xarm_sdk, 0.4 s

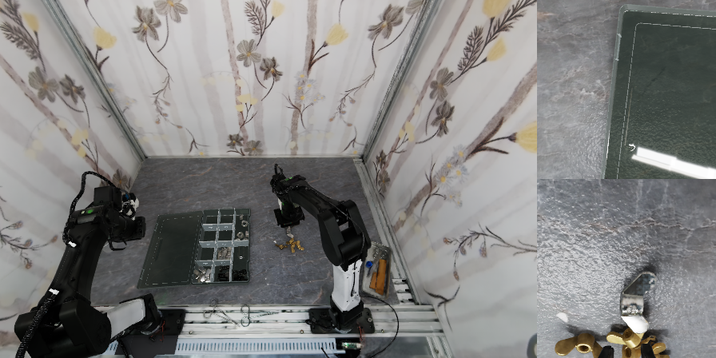R 311 -150 65, -4 -2 -100, 22 -98 1, 14. L 238 365 162, 32 5 -95, 16 -99 0, 20. Camera -130 -74 887, 64 0 -77, -1 -100 0
right.set_servo_cartesian([311.1, -149.9, 65.2, 179.4, 2.5, 12.8])
right.set_gripper_position(130)
left.set_servo_cartesian([238.4, 365.0, 162.0, 180.0, -19.0, 9.2])
left.set_gripper_position(185)

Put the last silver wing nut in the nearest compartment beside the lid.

right.set_servo_cartesian([314.8, -154.1, 68.0, 179.5, 0.9, 13.6])
right.set_gripper_position(127)
left.set_servo_cartesian([238.4, 365.1, 161.8, 180.0, -19.0, 9.2])
left.set_gripper_position(181)
